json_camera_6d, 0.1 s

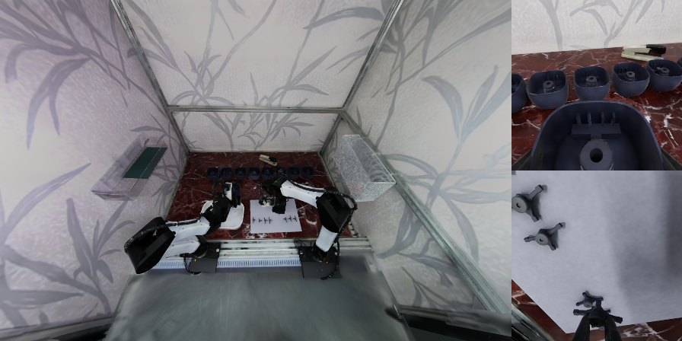R 141 237 840, 13 67 73, 27 -74 62, 10. L -137 121 836, 16 -56 81, 99 14 -10, 84. Camera 867, 2 -63 -78
{"right": {"position": [0.141, 0.237, 0.840], "rotation": [-0.955, -0.113, 0.274, 0.266, -0.735, 0.623], "gripper": 0.010}, "left": {"position": [-0.137, 0.121, 0.836], "rotation": [0.052, -0.818, -0.572, 0.985, 0.135, -0.104], "gripper": 0.084}}

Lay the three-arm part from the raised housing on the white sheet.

{"right": {"position": [0.145, 0.264, 0.845], "rotation": [-0.992, 0.120, 0.047, -0.065, -0.785, 0.616], "gripper": 0.004}, "left": {"position": [-0.191, 0.102, 0.856], "rotation": [0.077, -0.823, -0.563, 0.985, 0.150, -0.084], "gripper": 0.077}}
